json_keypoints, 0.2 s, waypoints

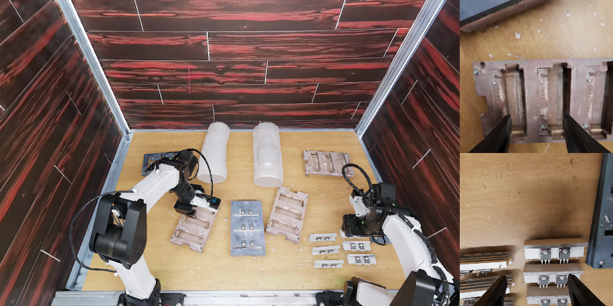R 212 -359 77, 24 -1 -97, -3 -100 1, 61. L 284 179 81, -8 -25 -97, -95 32 -1, 50. Camera -111 57 890, 63 0 -78, 0 -100 -1
{"right": {"points": [183.3, -357.7, 193.9, 213.5, -318.5, 77.3, 211.1, -399.8, 77.7]}, "left": {"points": [293.8, 209.0, 196.5, 251.3, 190.3, 80.4, 317.7, 168.0, 80.8]}}

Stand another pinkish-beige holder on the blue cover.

{"right": {"points": [179.6, -388.0, 176.4, 214.7, -348.1, 61.4, 214.8, -429.7, 62.0]}, "left": {"points": [295.8, 208.1, 191.3, 252.0, 190.4, 75.5, 319.1, 167.8, 75.2]}}
